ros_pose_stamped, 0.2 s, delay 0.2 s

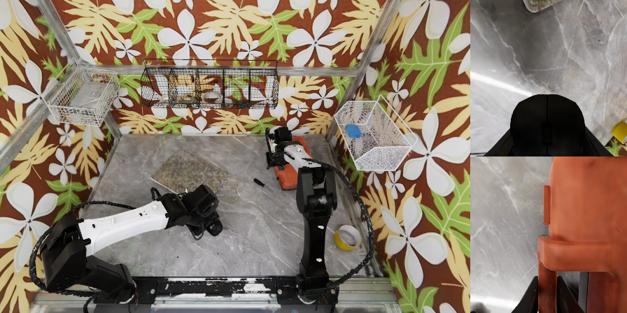R 525 -246 51, 44 6 -90, 18 -98 2, 18. L 210 28 98, 24 -33 -91, 54 -74 40, 57. Camera -118 -57 882, 63 -1 -78, 0 -100 1
right_pose: {position: {x: 0.5251, y: -0.2457, z: 0.0513}, orientation: {x: -0.970, y: -0.088, z: -0.227, w: 0.013}}
right_gripper: {position: 0.0181}
left_pose: {position: {x: 0.2100, y: 0.0275, z: 0.0977}, orientation: {x: 0.930, y: 0.303, z: 0.064, w: 0.196}}
left_gripper: {position: 0.0565}

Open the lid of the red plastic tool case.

right_pose: {position: {x: 0.5197, y: -0.2383, z: 0.0306}, orientation: {x: -0.974, y: -0.086, z: -0.207, w: 0.035}}
right_gripper: {position: 0.0119}
left_pose: {position: {x: 0.2102, y: 0.0273, z: 0.0977}, orientation: {x: 0.931, y: 0.302, z: 0.064, w: 0.196}}
left_gripper: {position: 0.0301}
